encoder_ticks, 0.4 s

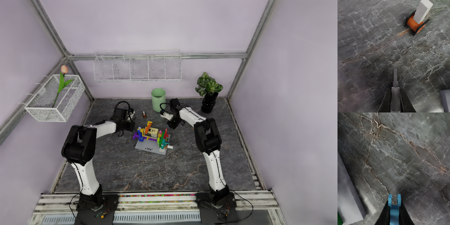R joints 22 130 103 -47 -12 -30, 452 -82 33, 19 29 -94, 81 -58 -2, 14. L joints -12 113 67 -8 4 6, 464 192 30, 55 -21 -81, -34 -94 2, 10. Camera -117 -55 878, 63 -1 -77, -2 -100 0
2299,3523,3220,1514,1910,1703,14,1909,3328,2805,1957,2097,2120,10

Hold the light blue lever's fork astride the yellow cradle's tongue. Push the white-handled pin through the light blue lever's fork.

2298,3500,3226,1508,1906,1703,0,1909,3304,2804,1961,2091,2117,0
